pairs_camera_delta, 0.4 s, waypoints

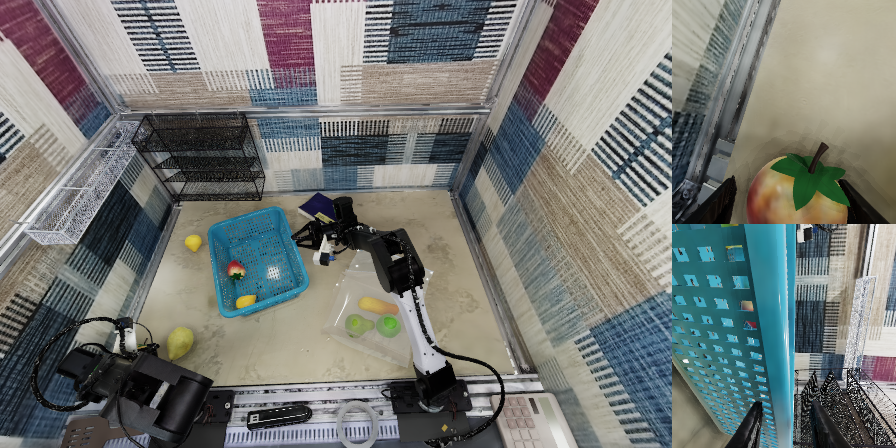R -127 53 950, -97 25 -6, -11 -62 -78, 34. L -548 367 814, -30 14 94, 94 -15 32, 72. Camera 883, -2 -62 -79

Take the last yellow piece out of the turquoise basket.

R: position x=+0 y=+0 z=+0 rotation rx=-0.1 ry=+0.0 rz=+0.0 grip=-1 | L: position x=+22 y=-65 z=-87 rotation rx=-8.2 ry=+8.6 rz=+10.6 grip=+1
